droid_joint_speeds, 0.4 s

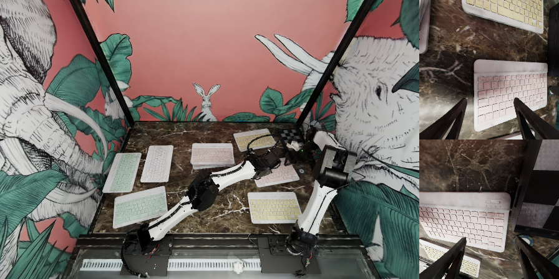R joints -19 124 98 -69 -12 -31, 383 -405 49, -1 22 -97, 16 -96 -22, 80. L joints -60 152 140 -51 -18 -72, 339 -206 49, 48 -23 -85, 18 -92 35, 78. Camera -132 60 869, 64 -1 -77, 0 -100 1

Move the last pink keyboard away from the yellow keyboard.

[0.00, 0.00, 0.00, 0.00, -0.02, -0.01, 0.12, 0.00, -0.02, -0.05, 0.03, 0.01, 0.00, 0.15]
